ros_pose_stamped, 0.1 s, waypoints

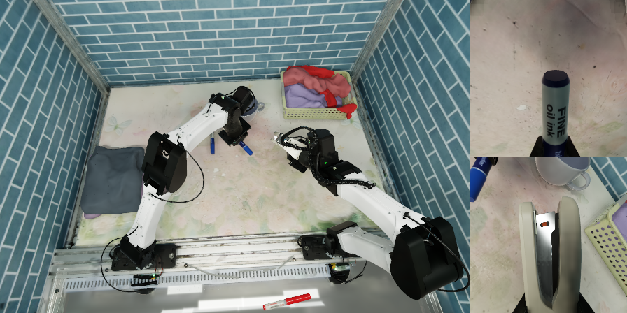R 314 -200 129, 71 26 -66, 65 -59 47, 35. L 388 -23 73, 9 -19 -98, 58 -79 21, 17. Camera -86 6 868, 46 -1 -89, -5 -100 -1
right_pose: {position: {x: 0.3143, y: -0.1997, z: 0.1292}, orientation: {x: 0.792, y: 0.448, z: 0.409, w: 0.068}}
right_gripper: {position: 0.0346}
left_pose: {position: {x: 0.3877, y: -0.0229, z: 0.0730}, orientation: {x: 0.945, y: 0.308, z: 0.012, w: 0.107}}
left_gripper: {position: 0.0172}

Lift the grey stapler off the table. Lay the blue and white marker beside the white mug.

right_pose: {position: {x: 0.3146, y: -0.1987, z: 0.1296}, orientation: {x: 0.791, y: 0.448, z: 0.411, w: 0.067}}
right_gripper: {position: 0.0000}
left_pose: {position: {x: 0.4291, y: -0.0362, z: 0.0310}, orientation: {x: 0.915, y: 0.372, z: 0.020, w: 0.156}}
left_gripper: {position: 0.0000}
